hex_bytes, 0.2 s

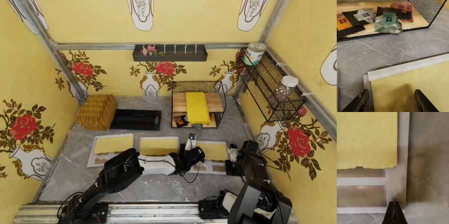R 316 777 249, 2 99 16, 100 0 -8, 0. L 133 771 381, 34 54 77, 94 -11 -34, 63. Camera 799, 0 77 64, 100 1 0

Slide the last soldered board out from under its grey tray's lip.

7F97FF83E7F78037F8FFF7B47F48338057F9806449
